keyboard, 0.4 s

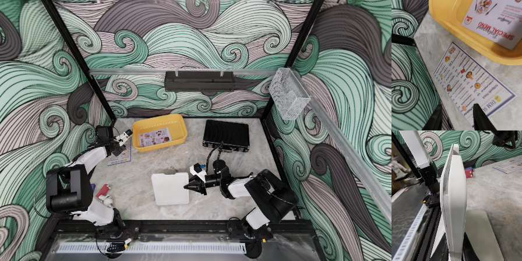R -44 752 293, -98 17 -12, -6 31 95, 14. L -444 763 535, -18 76 62, 68 55 -49, 35. Camera 888, 0 76 64, 100 0 0

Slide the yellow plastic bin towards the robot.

R> x14 L> d23 f2 w56 k6 q29 l24
